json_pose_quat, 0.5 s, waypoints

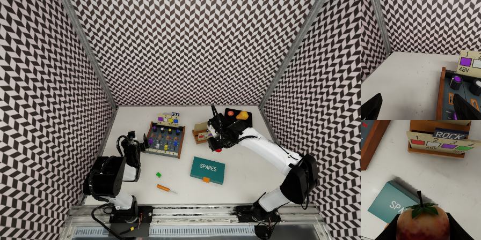R 296 -117 164, 31 10 -95, 37 -93 2, 55. L 373 324 129, 98 14 -13, 14 -99 -2, 92. Camera -123 71 879, 64 0 -77, -1 -100 0
{"right": {"position": [0.296, -0.117, 0.164], "rotation": [0.021, -0.968, -0.189, -0.162], "gripper": 0.055}, "left": {"position": [0.373, 0.324, 0.129], "rotation": [0.053, -0.751, -0.046, -0.657], "gripper": 0.092}}

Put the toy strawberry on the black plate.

{"right": {"position": [0.453, -0.230, 0.152], "rotation": [0.037, -0.961, -0.237, -0.141], "gripper": 0.044}, "left": {"position": [0.374, 0.324, 0.129]}}
